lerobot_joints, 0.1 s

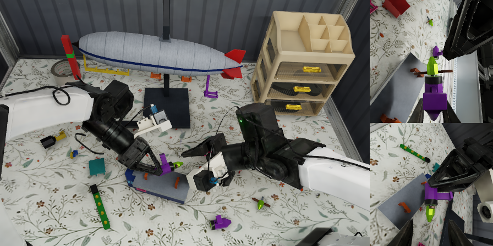R joints 32 67 34 -9 -37 -85, 205 -50 142, 17 84 -52, 63 32 71, 42. L joints -29 101 66 -52 57 29, 206 28 118, -39 -74 -54, -69 -16 71, 21. Camera -122 2 696, 63 -6 -78, -4 -100 5
{"right_j1.pos": 32.0, "right_j2.pos": 66.8, "right_j3.pos": 34.3, "right_j4.pos": -8.6, "right_j5.pos": -37.1, "right_j6.pos": -84.9, "right_grip.pos": 48, "left_j1.pos": -29.5, "left_j2.pos": 101.3, "left_j3.pos": 66.3, "left_j4.pos": -52.0, "left_j5.pos": 56.7, "left_j6.pos": 29.1, "left_grip.pos": 24}

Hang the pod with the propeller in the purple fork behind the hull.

{"right_j1.pos": 32.7, "right_j2.pos": 67.8, "right_j3.pos": 34.1, "right_j4.pos": -6.7, "right_j5.pos": -36.8, "right_j6.pos": -84.4, "right_grip.pos": 48, "left_j1.pos": -29.5, "left_j2.pos": 101.3, "left_j3.pos": 66.3, "left_j4.pos": -52.0, "left_j5.pos": 56.7, "left_j6.pos": 29.1, "left_grip.pos": 12}
